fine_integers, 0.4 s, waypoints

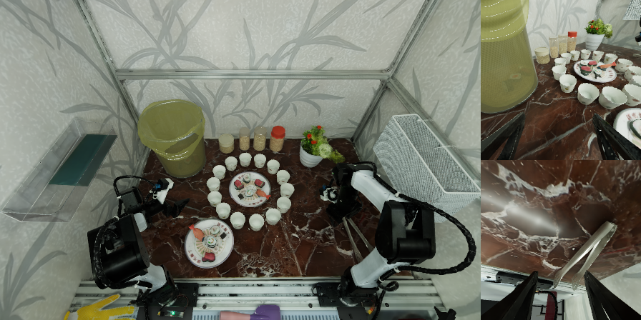R 238 -329 76, -22 -12 -97, 47 -88 0, 67. L 338 306 108, 69 -65 -31, -68 -73 0, 93. Camera -115 56 875, 63 0 -77, 0 -100 0
23811,-32942,7584,29652,7443,-3685,6654,33761,30564,10765,20855,-8213,15145,9346

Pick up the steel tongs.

22993,-38859,7483,30915,2809,-3334,6762,33749,30548,10749,20851,-8208,15136,9380
